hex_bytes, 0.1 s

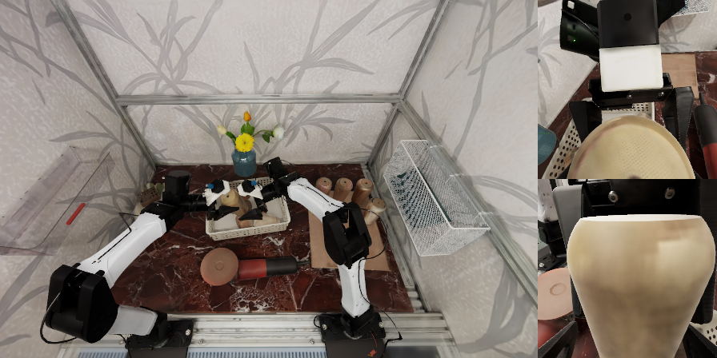R -113 661 434, -91 30 -27, -32 -13 94, 93. L -127 618 429, 88 35 32, 27 19 -94, 62. Camera 878, -1 76 65, 100 1 0

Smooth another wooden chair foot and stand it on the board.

7FE7FD808800800800000800800800800800800C77
